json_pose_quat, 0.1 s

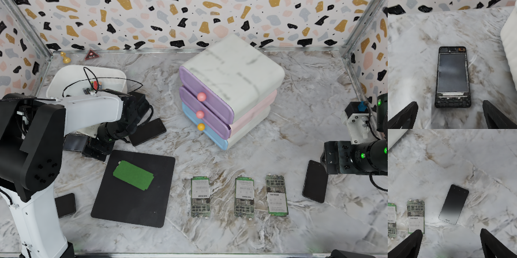R 238 -329 158, 33 -1 -94, 0 -100 1, 72. L 336 319 39, 8 74 -66, 99 -10 0, 84. Camera 7 -5 697, 50 3 -87, 3 -100 -2
{"right": {"position": [0.238, -0.329, 0.158], "rotation": [0.004, 0.986, 0.001, 0.169], "gripper": 0.072}, "left": {"position": [0.336, 0.319, 0.039], "rotation": [0.275, -0.676, -0.612, -0.305], "gripper": 0.084}}

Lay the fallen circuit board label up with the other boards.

{"left": {"position": [0.301, 0.261, 0.047], "rotation": [0.170, -0.756, -0.606, -0.183], "gripper": 0.089}}
